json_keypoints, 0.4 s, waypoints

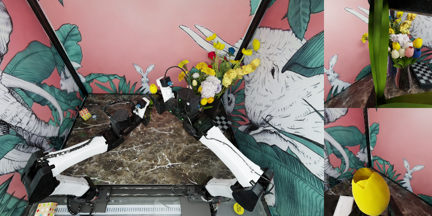R 318 -25 447, 70 71 -10, 71 -70 -5, 31. L 335 -11 341, 76 -65 -1, -64 -75 -17, 3. Camera -118 -53 882, 63 -2 -77, 0 -100 2
{"right": {"points": [234.7, -110.4, 458.5, 300.1, -7.2, 447.9, 336.2, -42.7, 445.3]}, "left": {"points": [243.2, 66.9, 342.0, 327.4, -19.4, 338.9, 342.2, -1.9, 342.7]}}

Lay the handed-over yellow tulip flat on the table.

{"right": {"points": [234.7, -110.4, 458.5, 299.9, -7.0, 447.9, 336.4, -42.9, 445.3]}, "left": {"points": [243.0, 67.7, 341.2, 326.6, -18.8, 338.4, 339.7, -4.0, 341.2]}}
